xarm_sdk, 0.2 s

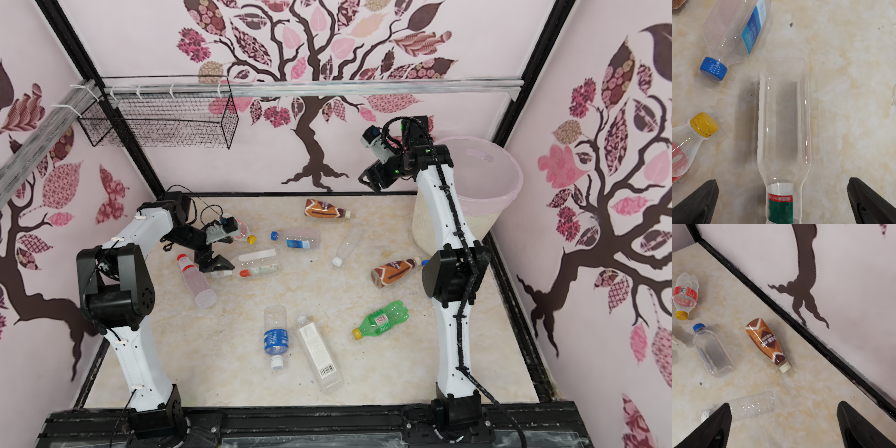R 568 -166 277, 55 53 -64, 72 -69 4, 73. L 425 245 105, 12 -59 -80, -98 -22 1, 89. Camera -115 -58 887, 63 -1 -77, -2 -100 -1
right.set_servo_cartesian([568.5, -166.3, 276.9, 176.1, -49.8, 49.2])
right.set_gripper_position(698)
left.set_servo_cartesian([425.2, 244.9, 104.7, 179.3, -37.1, -77.0])
left.set_gripper_position(850)

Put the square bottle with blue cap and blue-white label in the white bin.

right.set_servo_cartesian([567.7, -134.1, 265.9, 175.6, -51.7, 56.5])
right.set_gripper_position(824)
left.set_servo_cartesian([425.3, 244.9, 104.7, 179.3, -37.2, -77.0])
